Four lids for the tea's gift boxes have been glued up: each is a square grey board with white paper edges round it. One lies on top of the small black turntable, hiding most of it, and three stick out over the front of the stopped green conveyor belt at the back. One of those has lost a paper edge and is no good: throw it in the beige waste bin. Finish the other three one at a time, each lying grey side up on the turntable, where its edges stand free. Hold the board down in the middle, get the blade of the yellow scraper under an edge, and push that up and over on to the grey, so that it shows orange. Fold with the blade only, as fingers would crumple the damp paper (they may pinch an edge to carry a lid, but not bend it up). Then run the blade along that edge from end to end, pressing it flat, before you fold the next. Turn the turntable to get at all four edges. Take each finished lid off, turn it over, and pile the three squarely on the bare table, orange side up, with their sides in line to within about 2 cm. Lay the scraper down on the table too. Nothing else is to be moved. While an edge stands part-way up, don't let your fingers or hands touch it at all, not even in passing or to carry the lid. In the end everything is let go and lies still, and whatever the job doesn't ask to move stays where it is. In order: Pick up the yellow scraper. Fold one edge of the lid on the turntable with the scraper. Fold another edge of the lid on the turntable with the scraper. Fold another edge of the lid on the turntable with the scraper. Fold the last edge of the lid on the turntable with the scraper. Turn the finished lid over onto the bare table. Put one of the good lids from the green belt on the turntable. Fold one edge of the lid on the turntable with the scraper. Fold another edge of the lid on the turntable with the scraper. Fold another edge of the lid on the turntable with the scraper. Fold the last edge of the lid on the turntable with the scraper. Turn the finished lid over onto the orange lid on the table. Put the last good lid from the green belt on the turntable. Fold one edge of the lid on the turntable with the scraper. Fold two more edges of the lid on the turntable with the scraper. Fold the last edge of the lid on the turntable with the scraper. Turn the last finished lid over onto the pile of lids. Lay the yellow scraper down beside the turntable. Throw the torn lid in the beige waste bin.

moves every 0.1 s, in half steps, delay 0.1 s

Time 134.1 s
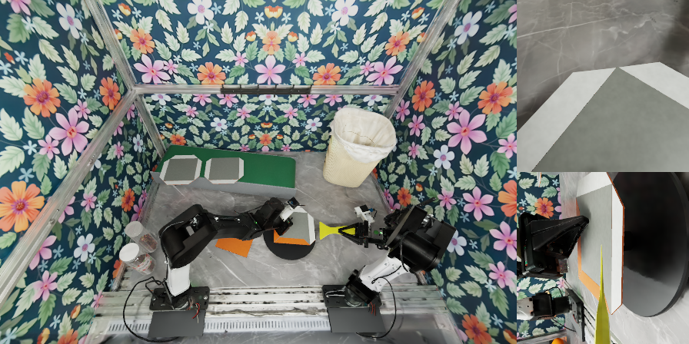C550 R576690338411536528537593498007 L535703358569560542552501414000

R497494500496500505494 L503518503
R497494497496500505494 L502518501
R497494497 L502518501
R498496499 L503518503
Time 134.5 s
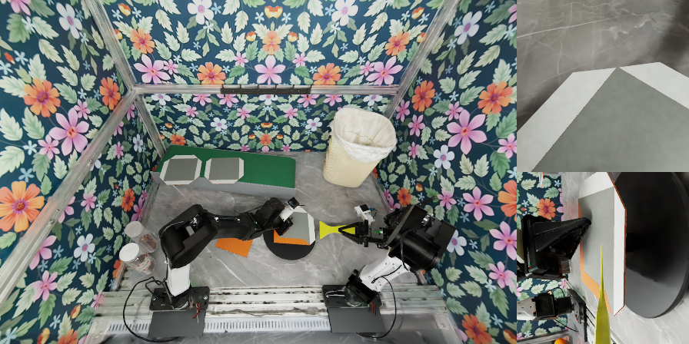C550 R576690338411535528535594496007 L535703358569560542552501414000

L503518503
L502518501
L502518501
L503518503
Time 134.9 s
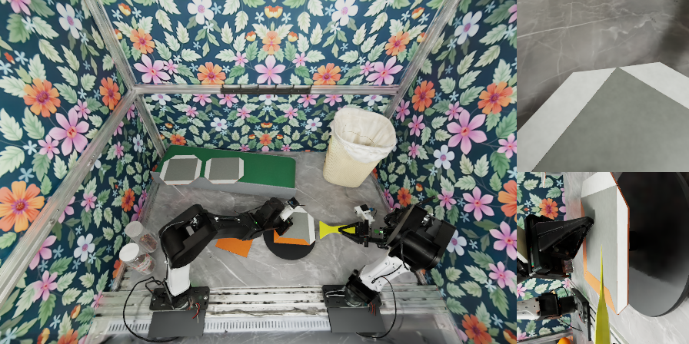C550 R576689338410534528534594496007 L535703358569560542552501414000

R510528504499496486494 L500518500496498505500
R517556507495492472494 L500520497498498506500
R519570514496490465494 L498522496496498507500
R520576520496490462494 L497524495495498509500
R505554528500494473494 L497522495495498509500
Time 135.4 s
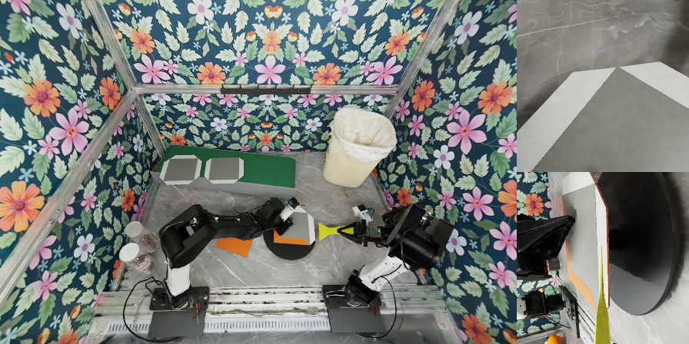C550 R576694339412541524541591495007 L535703358568560542552501414000

R489534533502496486494 L497524495496498507500
R482512527503498497494 L497524495496498507500
R477498520505498504494 L497524495496498507500
R482482508506502511494 L497522495496498507500
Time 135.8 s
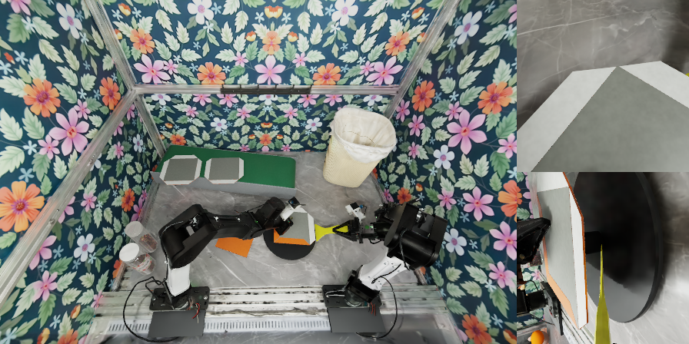C550 R573698342413546518546589495007 L535703358568561541552500414000

R483472501507502514494 L497524495498498506500
R486470498505502515494 L497524495498498506500
R487468497507502517494 L497524495498498506500
R488478508507504514494 L497524495498498506500
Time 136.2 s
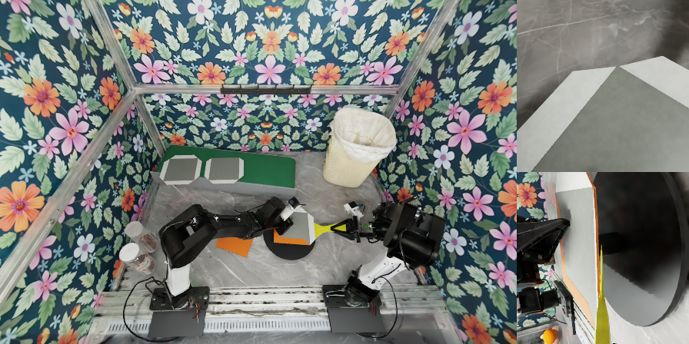C550 R571694342410540519540592496007 L535703358568561541552500414000

R487486518505504510494 L497524495498498506500
R485498527506504505494 L497522495498498506500
R484504534504504501494 L497522495498498506500
R488512540507506498494 L497524495498498506500
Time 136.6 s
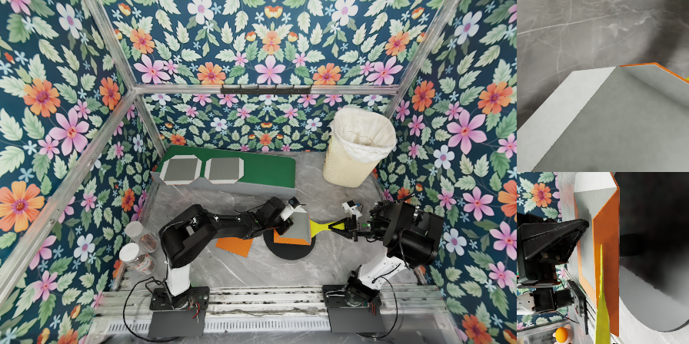C550 R568693343409536519536593495007 L535703358568561541552500414000

R490516542507506495494 L497524495498498506500
R494516537508504494494 L497524495498496506500
R495514530508502494494 L497522495498496506500
R498506520508502497494 L497524495498498506500
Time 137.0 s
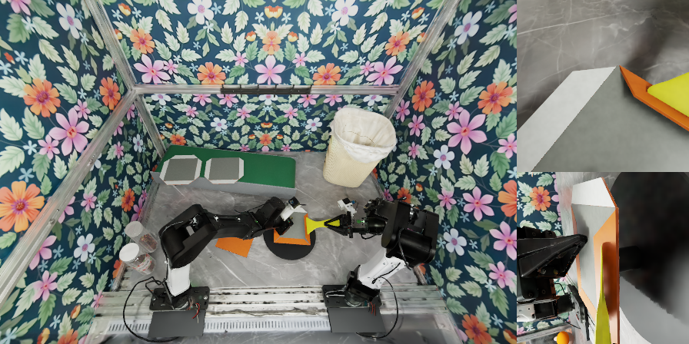C550 R565695347409537518536593494007 L535703358567561541552501414000

R502500513507502498494 L497522495496498505500
R506496529508504494494 L497522495496498505500
R510494549508506488494 L497524495496498505500
R510490570513504482494 L497524495496498505500
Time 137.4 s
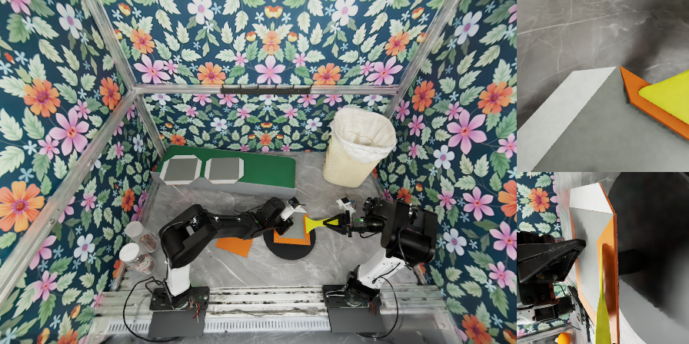C550 R565695349409537518537593492007 L535703358567561541552501414000

R513488583517504478494 L497522495496498505500
R512490569518502476494 L504502498501498498500
R512496550518500479494 L512482505505498491500
R510504519515502483494 L522454511511498481500
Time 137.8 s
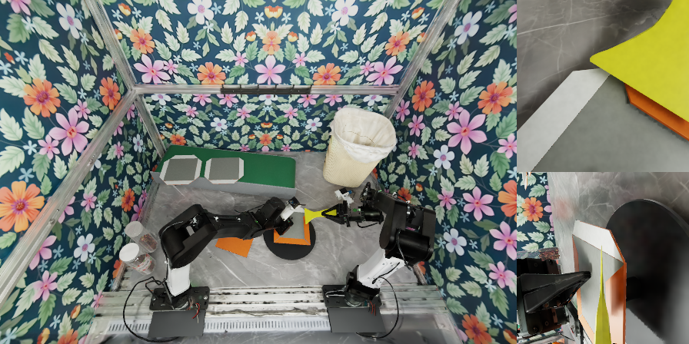C550 R565693358411542519542591495007 L535703358567561541552501414000

R508508499513500488494 L532426518517498472500
R507506498513500488494 L541400523523498462500
R508506499512500489494 L552374529528498453500
R509504505514500491494 L559354533533498447500
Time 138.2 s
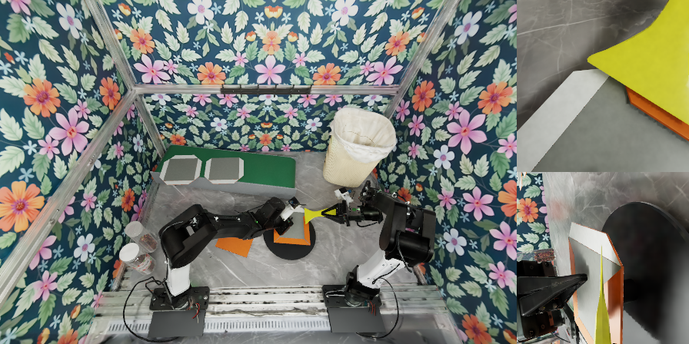C550 R565693358412543519543590495007 L535703358568561542552500415000

R509504505514500491494 L566336537537498442500
R509504505514500491494 L553342525535498445500
R509504505514500491494 L539352510532498448500
R509502508512500492494 L518366489528500456500
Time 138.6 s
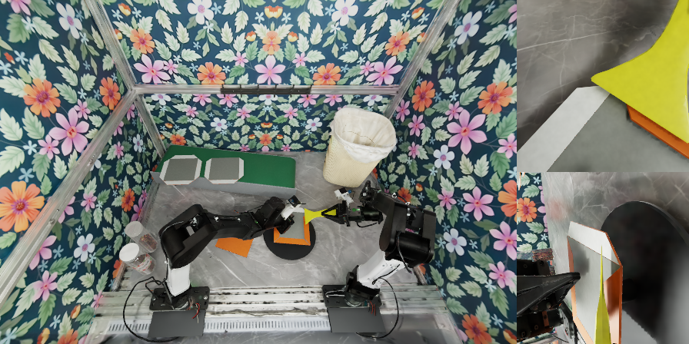C550 R565693357413544520545589497007 L536701359570557543553500415000

R508502507509500492494 L504366474527500457500
R505504504507500495494 L503364476527500457500
L504374480526500459500
L517392499524498463500
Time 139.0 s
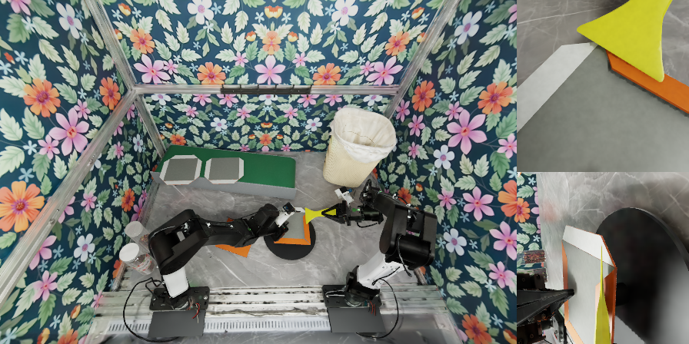C550 R565693358414546521547588501007 L529703352569559542552500415000

L525406514522498466500
L533418523519498469500
L533430526517498472500
L527444521514498478500
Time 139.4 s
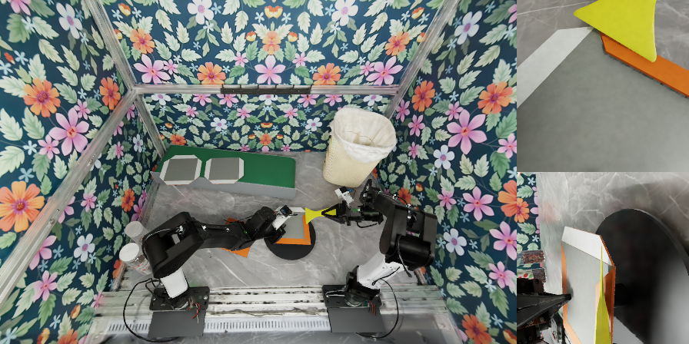C550 R565694358414546522548588501007 L527703350569559542552501415000

L521458513510500485500
L510478506504500493500
L500500500499500502500
L495512496495500506500
L490524494494500510500
L490524494494500510500
L490524494495500509500
L490524494495500509500
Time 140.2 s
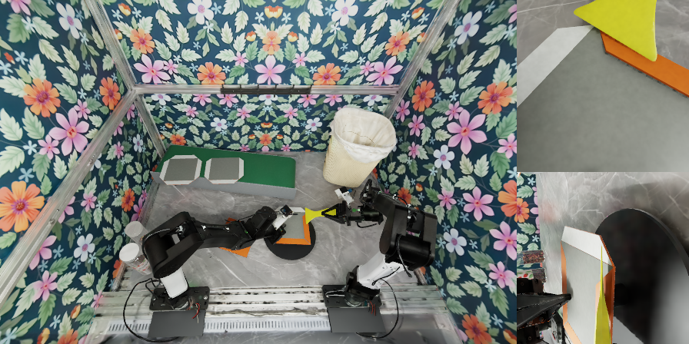C550 R565694358414546522548588501007 L527703350568560542552501415000

L490524494495500509500
L490524494495500509500
L491524492495500509500
L490524494496500507500
L490524494496500507500
L490524494496500507500
L490524494496500507500
L490524494496500507500
L490524494496500507500
L490524494496500507500
R498510496497498500494 L490524494496500507500
R497520492497496500494 L490524494496500507500
R494520471489494501494 L490524494496500507500
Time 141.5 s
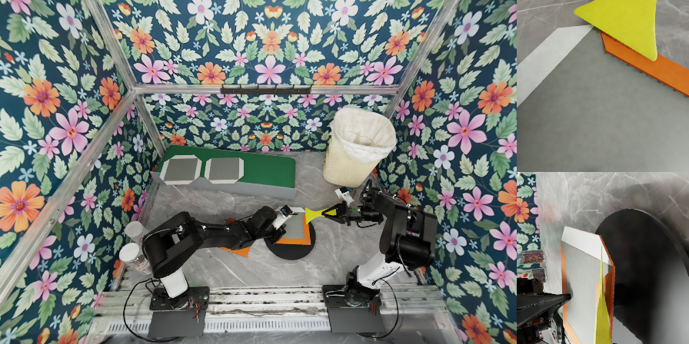C550 R565694358414546522548588502007 L527703350568560542552501415000

R494518452477494501494 L490524494496500507500
R494516437479494500494 L490524494496500507500
R495516424480496498494 L490524494495498506500
R494514415486494498494 L490524494493498508500
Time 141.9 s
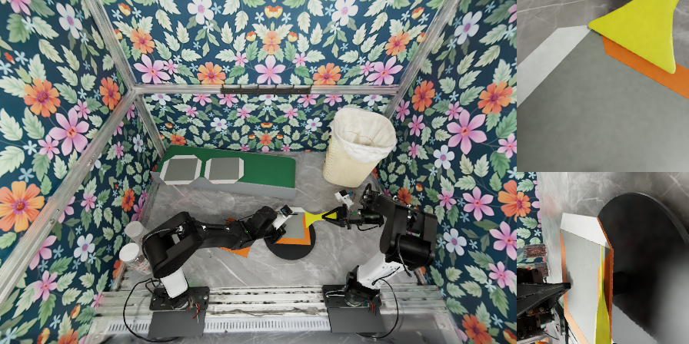C550 R565695352413545519545589497007 L527703350568560542552501415000

R493510411491492495494 L491524492493500508500
R491510410492490493494 L491524492493500508500
R493510408492490493494 L491524492493500508500
R494510407492490493494 L491524492495500506500
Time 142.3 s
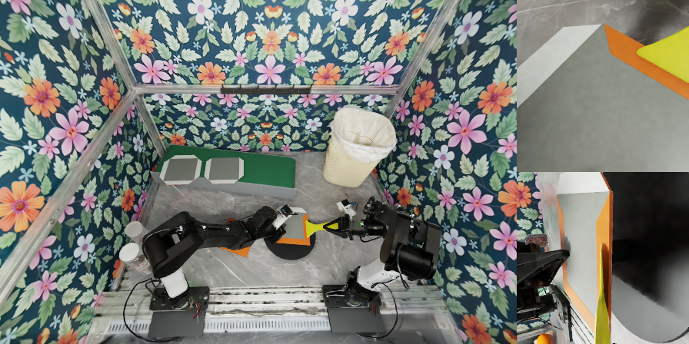C550 R564695342413545519545589497007 L527703350568560542552501415000

R492510406491488495494 L489524491495500506500
R489506403493486496494 L489524491495500506500
R486502400496484499494 L489524491493500508500
R489482416499484507494 L489524491493500508500
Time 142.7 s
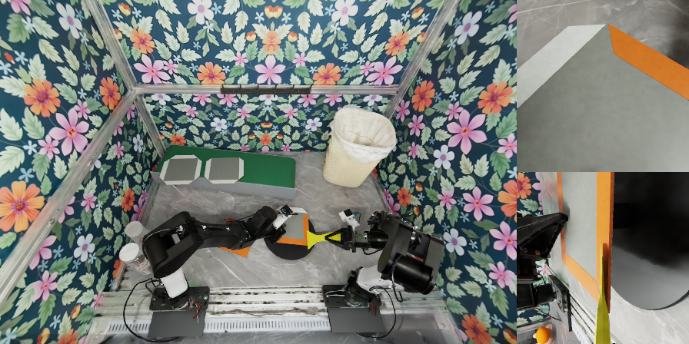C550 R564695330413544520545590498007 L527703351568560543553501415000

R493460430502486515494 L489524491493500508500
R500452457503490521494 L489524491493500508500
R503446476500494527494 L489524491493500508500
R512466495497500519494 L491522495495500506500
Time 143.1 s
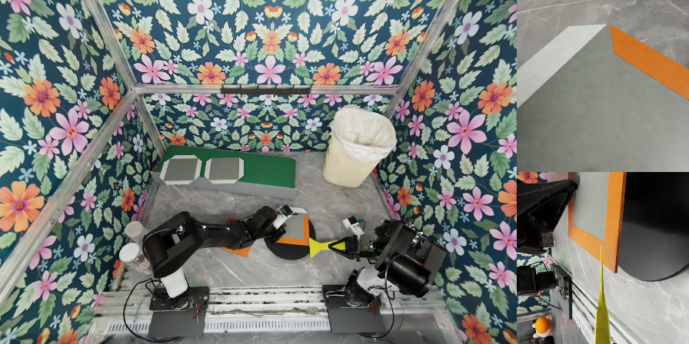C550 R565692323410539520540592502007 L527703351568560543553501415000

R525484508493506508494 L493522502495500506500
R535494518490512502494 L495520509495500506500
R544498523490514502494 L500520516496500505500
R549500529490518502494 L504518520
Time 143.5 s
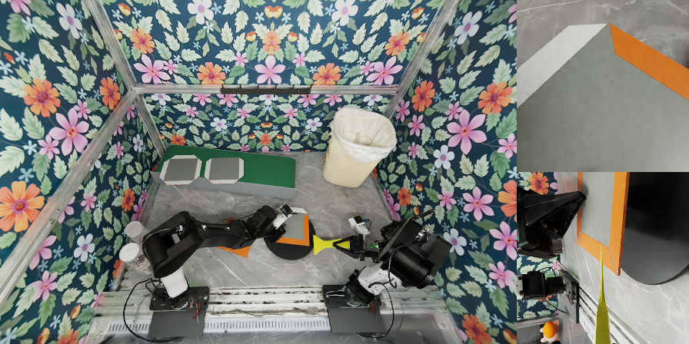C550 R570691326411538526539592501007 L527703351568561542552501415000

R549502535490520502494 L507518522
R535498536490518505494 L511518521
R524492540492518509494 L514516518499500502500
R503486540494514513494 L517516515
